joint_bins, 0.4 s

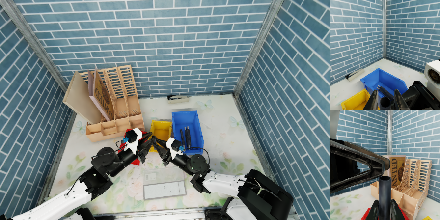R joints 45 81 24 72 -9 2, 257 -5 263, 56 79 25, 81 -58 0, 14. L joints -47 63 40 25 3 0, 256 9 318, 63 -77 2, -77 -63 0, 20. Camera -61 -36 888, 62 -2 -79, -6 -100 -2

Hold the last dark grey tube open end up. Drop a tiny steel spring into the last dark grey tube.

128 128 128 128 128 128 0 130 116 130 117 130 128 59
